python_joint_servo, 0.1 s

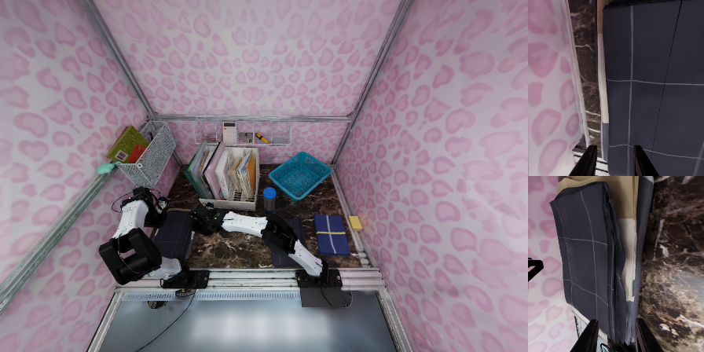R joints 69 132 111 -26 -7 77, 199 277 109, 13 68 -72, -3 -72 -69, 31. L joints 31 82 62 -61 -12 34, 214 474 115, 2 25 -97, -3 -97 -25, 30. Camera -120 -58 884, 64 0 -76, -1 -100 -1
right.servo_j([1.206, 2.302, 1.940, -0.449, -0.120, 1.338])
right.gripper.move(0.031)
left.servo_j([0.549, 1.424, 1.086, -1.068, -0.211, 0.594])
left.gripper.move(0.030)

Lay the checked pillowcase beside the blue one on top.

right.servo_j([1.188, 2.179, 1.818, -0.559, -0.116, 1.271])
left.servo_j([0.472, 1.380, 1.077, -1.187, -0.151, 0.483])
left.gripper.move(0.031)
